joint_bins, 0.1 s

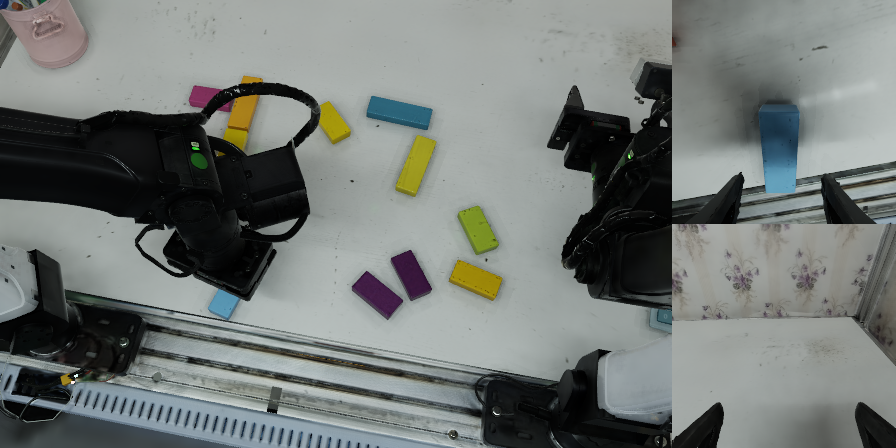R joints -2 89 13 64 2 0, 363 -306 130, 98 -3 -18, -3 -100 0, 91. L joints -63 83 44 -50 2 -47, 98 109 44, -1 -1 -100, -25 -97 1, 54. Camera -131 -61 720, 43 8 -90, 18 -98 0

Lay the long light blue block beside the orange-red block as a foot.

128 128 128 128 128 128 255 128 129 126 132 128 128 152
